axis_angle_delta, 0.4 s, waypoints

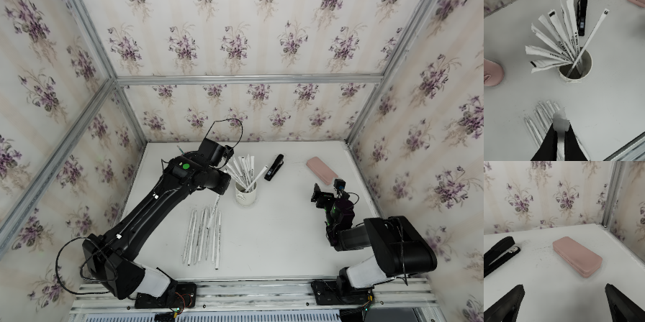R 364 -314 118, 98 -13 -17, -14 -99 -4, 84. L 306 110 254, 45 -29 -84, -53 -85 1, 6. Camera -126 51 877, 65 -1 -76, -2 -100 0

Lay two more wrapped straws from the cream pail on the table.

right position: 0.0 0.0 0.0
left position: -1.3 12.4 -11.1; rotation: 0.23 0.73 0.64 32.7; gripper: 0.4
